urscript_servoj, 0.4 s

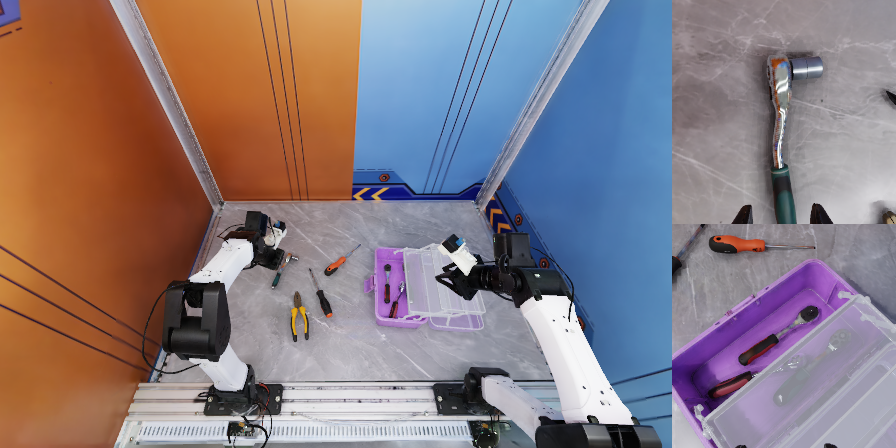R joints -2 59 61 -59 -31 -38, 250 -228 236, 50 49 -71, 71 -70 0, 34. L joints -4 95 69 -40 8 18, 382 262 106, 38 -15 -91, -38 -93 -1, 26. Camera -126 57 880, 65 0 -76, 0 -100 0
servoj([-0.0331, 1.0356, 1.0657, -1.0223, -0.5387, -0.6597]) # right
rq_move(162) # right
servoj([-0.0619, 1.6649, 1.1962, -0.6996, 0.1393, 0.3110]) # left
rq_move(183) # left

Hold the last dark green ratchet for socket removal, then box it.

servoj([-0.0331, 1.0361, 1.0657, -1.0223, -0.5459, -0.6597]) # right
rq_move(159) # right
servoj([-0.0864, 1.8742, 1.1964, -0.4922, 0.1294, 0.2847]) # left
